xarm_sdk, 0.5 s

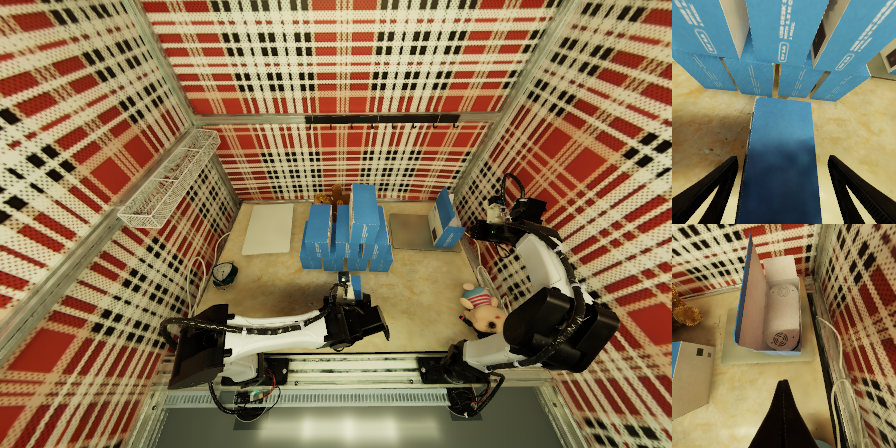R 399 -445 211, 68 2 -74, -12 -98 -14, 0. L 188 13 130, 73 -11 -68, -2 -99 15, 93. Camera -50 53 799, 63 0 -77, -1 -100 -1
right.set_servo_cartesian([399.3, -444.9, 211.4, -169.4, -41.4, -14.0])
right.set_gripper_position(0)
left.set_servo_cartesian([188.5, 13.0, 130.4, 167.9, -46.1, 7.7])
left.set_gripper_position(845)

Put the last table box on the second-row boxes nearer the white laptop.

right.set_servo_cartesian([399.3, -444.8, 211.3, -169.4, -41.3, -14.1])
left.set_servo_cartesian([186.0, 10.5, 104.3, 174.4, -45.2, 2.6])
left.set_gripper_position(849)
